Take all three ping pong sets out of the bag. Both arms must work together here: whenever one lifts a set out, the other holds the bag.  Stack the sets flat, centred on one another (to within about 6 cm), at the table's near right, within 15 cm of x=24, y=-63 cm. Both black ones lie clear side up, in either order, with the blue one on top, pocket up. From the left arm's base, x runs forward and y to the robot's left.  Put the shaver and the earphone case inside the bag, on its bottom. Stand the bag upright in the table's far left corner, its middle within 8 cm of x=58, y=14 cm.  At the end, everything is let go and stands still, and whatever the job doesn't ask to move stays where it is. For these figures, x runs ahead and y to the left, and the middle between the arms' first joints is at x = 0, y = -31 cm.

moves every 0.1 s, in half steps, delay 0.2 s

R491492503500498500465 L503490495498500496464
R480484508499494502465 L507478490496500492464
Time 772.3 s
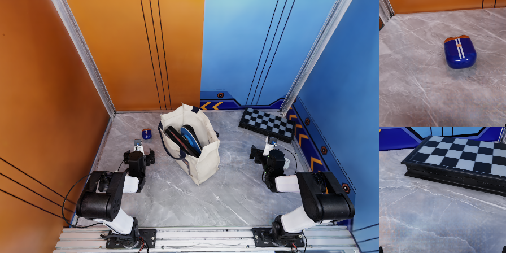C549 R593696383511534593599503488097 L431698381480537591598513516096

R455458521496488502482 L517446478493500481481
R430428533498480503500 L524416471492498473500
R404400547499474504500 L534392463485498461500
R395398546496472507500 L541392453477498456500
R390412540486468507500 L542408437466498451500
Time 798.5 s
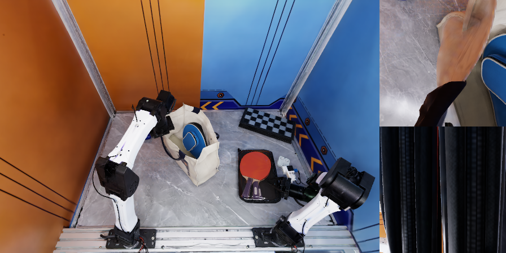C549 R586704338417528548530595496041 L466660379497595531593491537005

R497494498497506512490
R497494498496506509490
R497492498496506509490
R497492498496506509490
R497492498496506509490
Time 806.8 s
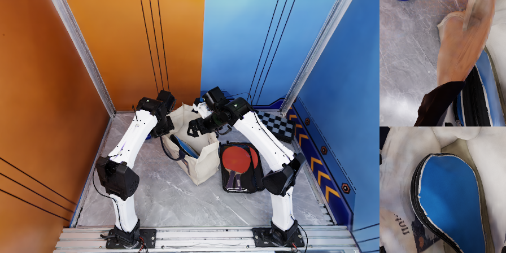C549 R505650374450581529580530553095 L466661379496595531592491537005

hold
hold
R501504498
R501504498
R501504498
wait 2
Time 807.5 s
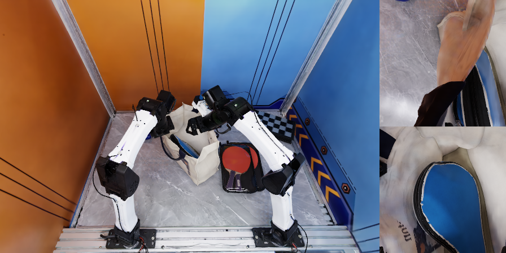C549 R504649376449580532579530554095 L466661380496595531592491537005

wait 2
R513500494497504501460 L497498498
R524498492496506499460 L496496495
R552496487491514499460 L488494489
R578484477487522498460 L484492484
R575476478490520501460 L484492484
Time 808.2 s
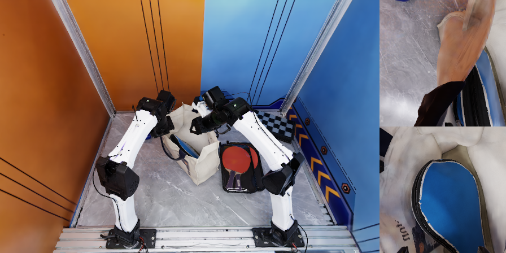C549 R504650376450581530580529553052 L466660380496595531592491537005

R583464473492524502472 L482494481
R586468468488524499489 L478498478
R595478465484526499500 L473502475494502498496
R604484466482530498500 L473502472494502498496
R608490461479532496500 L473502472495504497496
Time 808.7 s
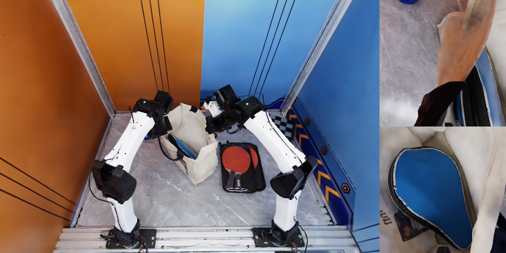C549 R517648374454583531585531542000 L463659377495594533592492538005

R591490460481528497500 L477502473495504497496
R580512459481528497500 L477504473495504497496
R575538459478530497500 L476506472495506497496
R554564462481530497500 L480510472495506497496
R533570476487528498500 L484510477493506496496
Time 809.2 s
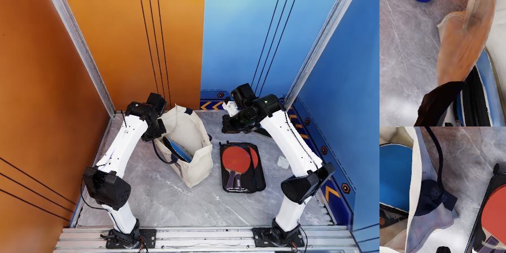C549 R534648370462588529592532523000 L457658373494594533592493539005

R515562488494524501500 L492510483494506494496
R504560498498522503500 L498512489494504494496
R498562499501522503500 L502514489494504494496
R495564497501522503500 L504512491493504496496
R493564496501522503500 L504512491493504496496
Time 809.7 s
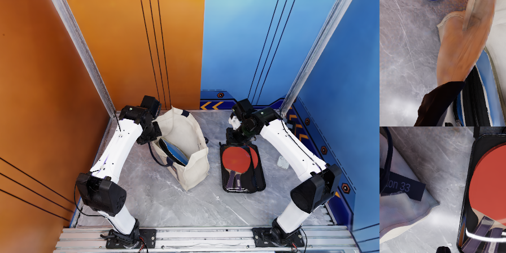C549 R540666364469593521595531506000 L453659370494594534592493538005

R494564498502522504500 L503514492493504496496
R496558499503520502500 L503514492493504496496
R497536501505516503500 L504514493493504496496
R496526502505514503500 L504514493492504497496
R498524503505514503500 L504514493492504497496
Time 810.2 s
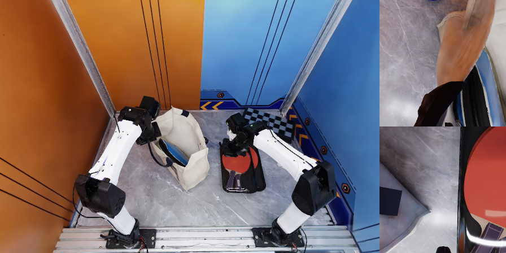C549 R539683362473594518596529494000 L453658370494594534592492538005

R499528497502514501500 L504512493492504497496
R502528494500512500500 L504512493492504497496
R502524494500510500500 L503508495494502498496
R502522494500508500500 L501508496
R503522492500508500500 L499506497
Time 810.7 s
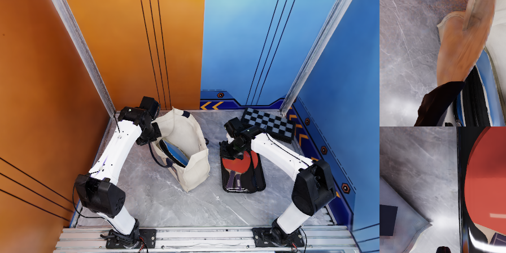C549 R538688363472594520595530489000 L453659370496594533593491536005

R503522492499508497500 L499506497
R504524491499508497500 L498506499
R506522492499508497500 L500504500
R506520492497506498500 L499504502
R507514493497506498500
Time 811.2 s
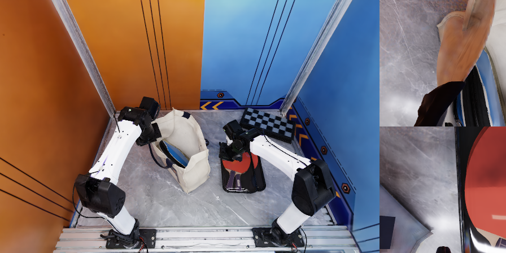C549 R538691363473594521594530487000 L453660369496595532593491536005

R506512492
R506512492
R506512492
R507512493
R506510492
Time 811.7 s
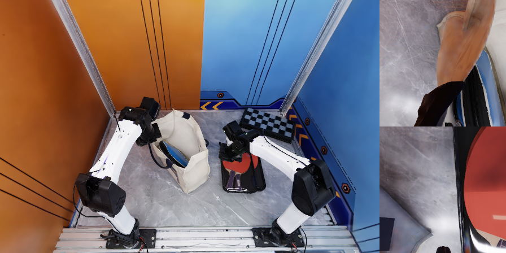C549 R538692363473594521594531486000 L453660369496595531593492537005

R504506493
R502502497
hold
hold
hold
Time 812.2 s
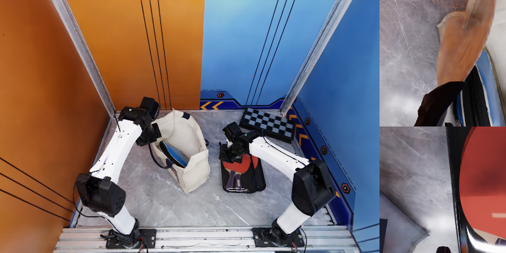C549 R538694362474594521594529484000 L453660369496595531593492537005

R494508501
R487518501
R475542505
R466564508
R463582512
R467586514
R475572519505502503500
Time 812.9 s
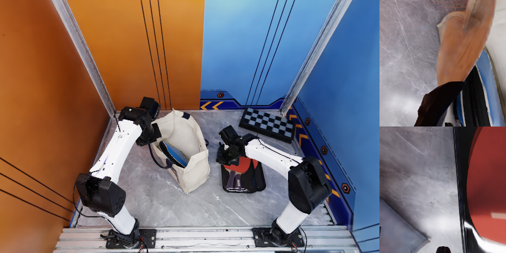C549 R535701361475595519595528484000 L453660369496595531593492537005

R484560521507502504500
R496540521508502503500
R504530519506500502500
R518516519506500499500
R533514515
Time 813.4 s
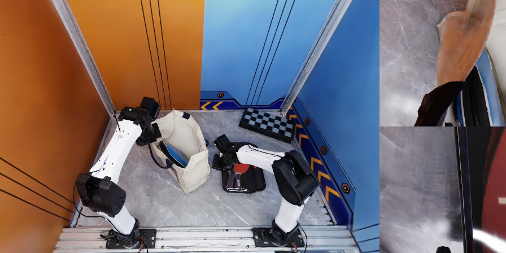C549 R532714362475595519595528484000 L453660369496595531593492537005

R547512512500500493500
R563512510498500489500
R571512509497502483500
R575512502494500479500
R580514495493500474500
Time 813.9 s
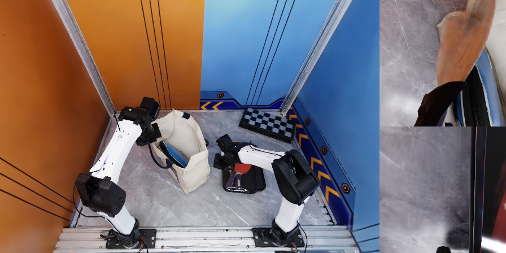C549 R535715364474594522594529485000 L453660369496595531593492537005

R583514495493500471500
R575512492493500471500
R578512492493502471500
R580512491493502471500
R583510490493502471500
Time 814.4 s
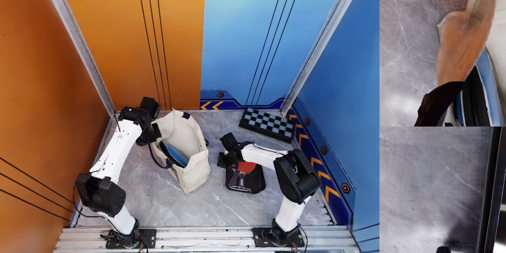C549 R540716366477595522595526486000 L453660369496595531593492537005

R576510490492504473500
R571510487493502474500
R567508487492502476500
R569508486492502476500
R567508487493504478500
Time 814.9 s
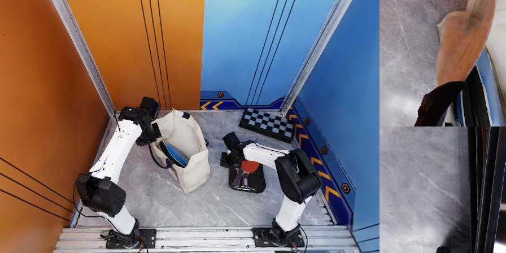C549 R545716367482596521597521486000 L453660369496595531593492537005

R565508486493502478500
R560508485493502481500
R556506484493502481500
R552508484492502483500
R552506484492504483500
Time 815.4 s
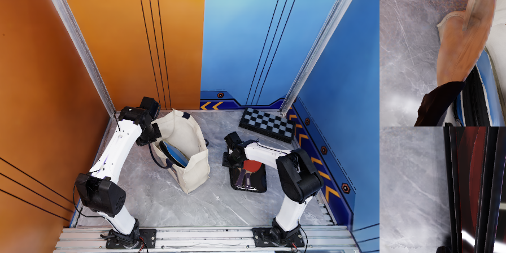C549 R548716367485597521597519486000 L453660369496595531593492537005

R552506484492504483500
R552506484492504483500
R550506483492504483500
R547508483494504484500
R537508484493504486500
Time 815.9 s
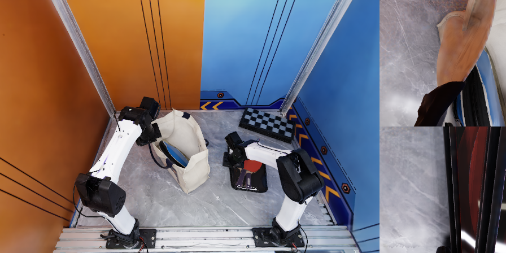C549 R549716367485597521597518486000 L453660369496595531593492537005

R524508485493502488500
R513508487493502493500
R508508488493502496500
R505506489495500497500
R502506489
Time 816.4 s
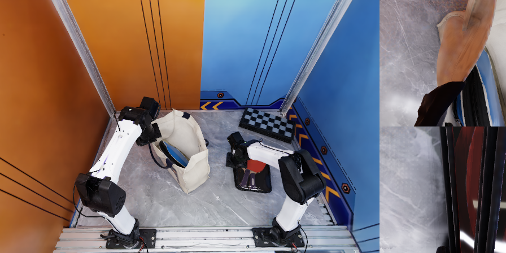C549 R553716366491597521598512485000 L453660369496595531593492537005

R501506491
R501506491
R498506492
R497504493
R497504493
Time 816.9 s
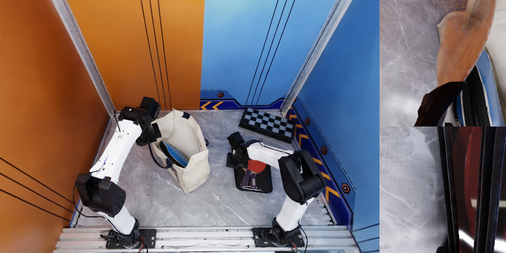C549 R554716366493598520598511485000 L453660369496595531593492537005

R497504493
R496504495
R496504495
R495504497
R497504498
R497502498
R497502498
R497502498
R497502498
R496502499
R496502499
R496502499
hold
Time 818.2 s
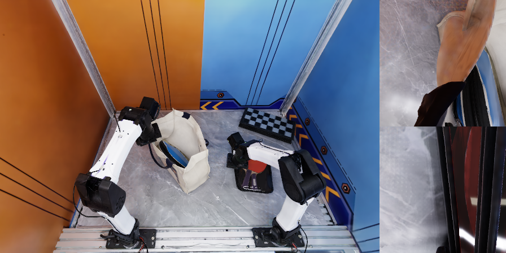C549 R555717365493598519598510485000 L453660369496595531593492537005

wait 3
R498498503
R498498503
R493496503
R488492504
R478476504
R472458506
R467424509
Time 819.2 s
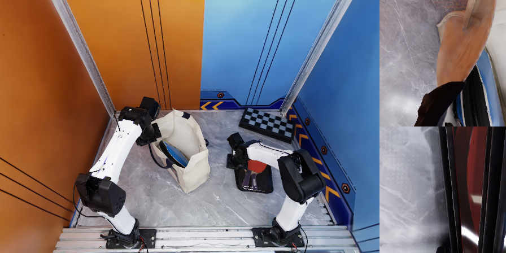C549 R554717364493598517598510485000 L453660369496595531593492537005

R460390524509502504500
R450356536519500511500
R439334541525494517500
R444366537527494518500
R438358531531488523500
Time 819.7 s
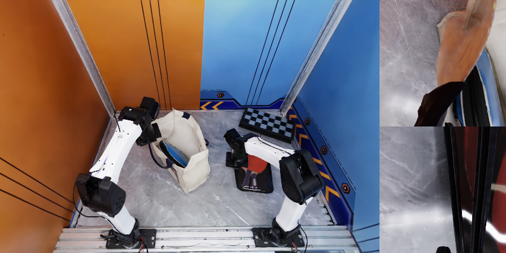C549 R553707361499600508599502484000 L453660369496595531593492537005

R429352527531484525500
R433370532531486525500
R419354535537480532500
R411346529537474534500
R419366528534476532500
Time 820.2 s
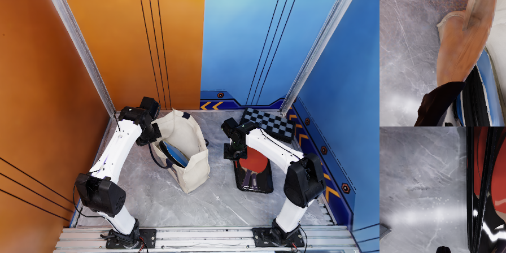C549 R548690362497599512599505489000 L453660369496595531593492537005

R412354528536472536500
R412348521534470535500
R421366522533474534500
R406368522534472535500
R399380515529468532500
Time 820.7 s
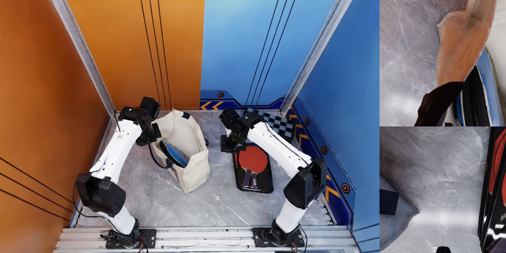C549 R539672363488597519599513501000 L453660369496595531593492537005

R380384518533464534500
R371394517534462535500
R380414511531464533500
R377426515531466533500
R372430516533466537500
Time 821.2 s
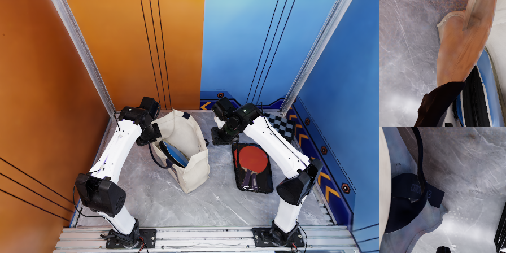C549 R526659363477594524597519518000 L453660369496595531593492537005

R368430518535466538500
R383426521535472538500
R385420525536472540500
R377418519533472544500 L506498502
R381418517532472545500 L509498501
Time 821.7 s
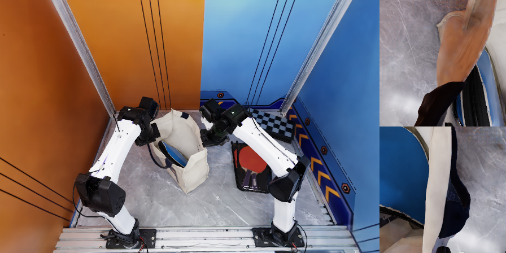C549 R515659363474593524593518531000 L452660369495595531592492538005

R371418517533472548500 L511498502
R372418516531472552500 L511498502
R374418517529474550500 L511500502
R373418514528474552500 L511500502
R375418515528474555500 L509498504
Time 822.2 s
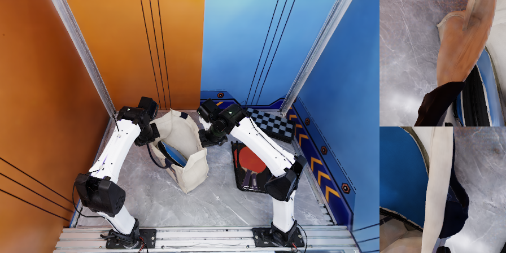C549 R515659363477594526593514534000 L451660369495595530592492539005

R373418514528474555500 L509500504
R373418514528474555500 L509500504
R375418515528474555500 L509500504
R375418515528474555500 L509500504
R372418516528476555500 L509500504
R373418514528476555500 L509500504
R374418517528476555500 L509500504
R374418517527476557500 L509500504
R373418514527476557500 L509500504
R500500500500500500500 L509500504
L509500504
R493498500 L508500503
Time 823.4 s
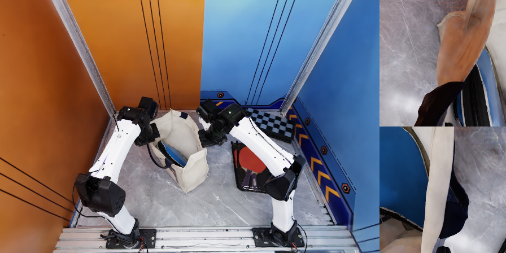C549 R515659363478594526593512535000 L451660369495595530592493539005

R472482510507496514500 L494502501
R459468518514496522500 L487504498
R460464521516496523500 L489504498
R461466522516496523500 L489504498
R465466520514498522500 L492504497
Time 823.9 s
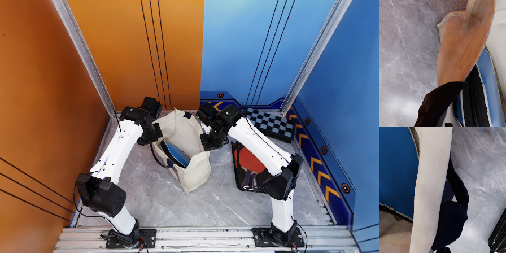C549 R519663360486597520594506533000 L454660369496595532593492535005

R469468518512498518500 L495504497
R475470512511498517500 L501504496
R479476510508498513500 L501504496
R484486506506498509500 L503504495
R485486504506498509500 L503504495
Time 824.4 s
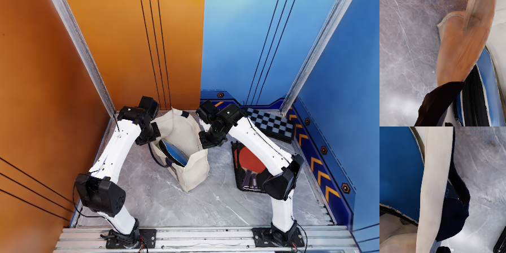C549 R516661362481596523594510534000 L452660370496595532592491538005

R485486504506498509500 L503504495
R492486504504498508500 L503504495
R499486504504498508500 L503504495
R516480506504498508500 L503504495
R532478507504496508500 L505504496
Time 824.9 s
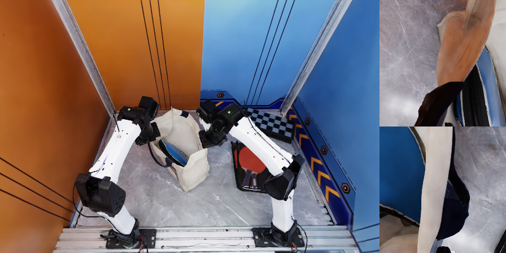C549 R516660363480595524593511534000 L452660370496595532592491538005

R541466503505492511500 L503502495
R553462499504492508500 L499502497
R557456497504492508500 L488502499
R550454493505490511500 L486502500
R529470488502490508500 L486502500
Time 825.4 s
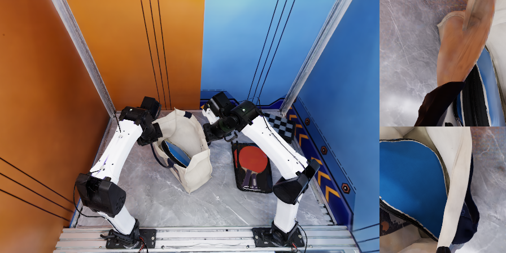C549 R516648365462587532588524540000 L455660369499595532593490535005

R512484489501490506500 L486502500
R480508494498492499500 L487502501
R455524499498494496500 L490502501
R463532502496498492500 L496502499
R451546506494500491500
